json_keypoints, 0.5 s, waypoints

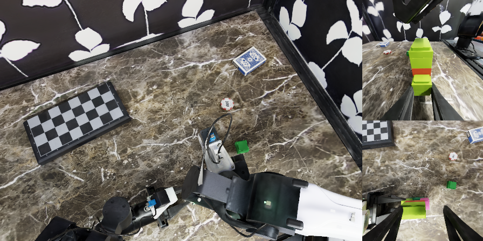R 240 -117 150, 55 -1 -84, 0 -100 1, 74. L 220 -43 43, 4 -99 -16, -100 -4 1, 31. Camera 137 -8 759, 37 -13 -92, -36 -93 -1
{"right": {"points": [174.2, -115.9, 250.7, 239.9, -70.0, 149.8, 239.4, -164.0, 150.5]}, "left": {"points": [215.3, 75.9, 61.8, 195.0, -43.7, 43.6, 245.6, -41.4, 42.8]}}

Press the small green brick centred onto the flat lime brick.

{"right": {"points": [222.0, -203.1, 218.5, 280.0, -171.2, 110.7, 269.3, -250.5, 111.2]}, "left": {"points": [215.3, 75.9, 61.6, 199.3, -43.5, 43.2, 241.3, -41.6, 42.6]}}
